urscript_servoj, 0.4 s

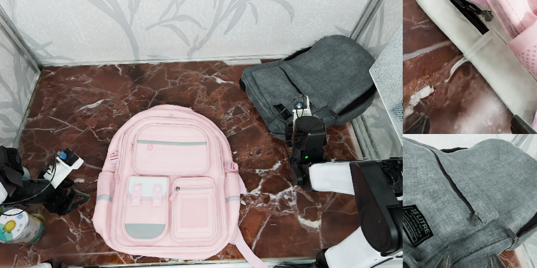R joints 6 98 31 43 27 -16, 412 -341 94, 84 -38 -38, -21 -88 42, 38. L joints 25 82 40 -44 30 61, 236 318 59, 27 -43 -86, -64 -75 18, 74. Camera -7 -26 789, 48 0 -87, -4 -100 -2
servoj([0.0992, 1.7109, 0.5405, 0.7472, 0.4734, -0.2709]) # right
rq_move(152) # right
servoj([0.4368, 1.4247, 0.7058, -0.7668, 0.5304, 1.0653]) # left
rq_move(53) # left

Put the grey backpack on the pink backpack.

servoj([0.0906, 1.8395, 0.6389, 0.8312, 0.5628, 0.0324]) # right
servoj([0.5113, 1.5392, 0.6585, -0.7810, 0.6455, 1.6044]) # left
rq_move(25) # left
